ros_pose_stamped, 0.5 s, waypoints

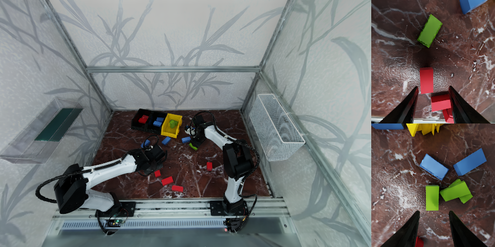R 376 -145 77, 22 17 -96, 76 -65 6, 50. L 209 102 73, 29 -8 -96, 35 -92 18, 56. Camera -119 -69 881, 63 -1 -77, -1 -100 0
right_pose: {position: {x: 0.3755, y: -0.1453, z: 0.0766}, orientation: {x: -0.898, y: -0.416, z: -0.140, w: 0.032}}
right_gripper: {position: 0.0498}
left_pose: {position: {x: 0.2093, y: 0.1016, z: 0.0726}, orientation: {x: 0.970, y: 0.192, z: 0.134, w: 0.065}}
left_gripper: {position: 0.0561}

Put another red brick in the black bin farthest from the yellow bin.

right_pose: {position: {x: 0.3655, y: -0.1493, z: 0.0182}, orientation: {x: -0.906, y: -0.417, z: -0.065, w: 0.034}}
right_gripper: {position: 0.0501}
left_pose: {position: {x: 0.1978, y: 0.1136, z: 0.0169}, orientation: {x: 0.979, y: 0.185, z: 0.077, w: -0.020}}
left_gripper: {position: 0.0560}
